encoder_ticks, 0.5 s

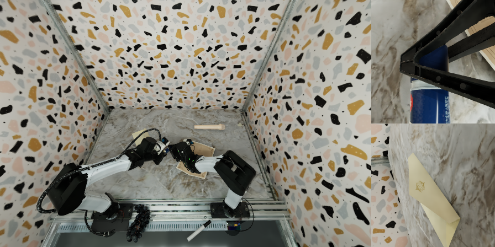R joints 45 99 41 30 2 91, 326 18 100, 66 61 -45, -32 -32 -89, 24. L joints -39 82 44 -8 4 5, 288 56 101, 49 -49 -72, -72 -70 -1, 24. Camera -126 -61 883, 64 -2 -77, -1 -100 1
2560,3170,2520,2394,2076,3079,24,1601,2981,2549,1952,2094,2110,24

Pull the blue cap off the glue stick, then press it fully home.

2570,3168,2523,2389,2055,3079,21,1603,2983,2549,1953,2094,2106,13
